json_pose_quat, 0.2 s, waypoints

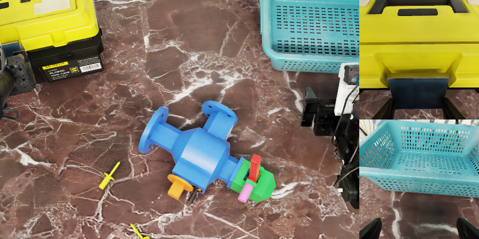R 402 -294 90, 91 -2 -42, -1 -100 3, 93. L 429 326 162, 72 18 -67, 24 -97 0, 60. Camera 7 -2 857, 41 1 -91, 0 -100 -1
{"right": {"position": [0.402, -0.294, 0.090], "rotation": [0.016, 0.843, 0.007, 0.538], "gripper": 0.093}, "left": {"position": [0.429, 0.326, 0.162], "rotation": [0.049, -0.908, -0.108, -0.403], "gripper": 0.060}}

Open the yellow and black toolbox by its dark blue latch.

{"left": {"position": [0.461, 0.333, 0.246], "rotation": [0.050, -0.890, -0.099, -0.443], "gripper": 0.055}}
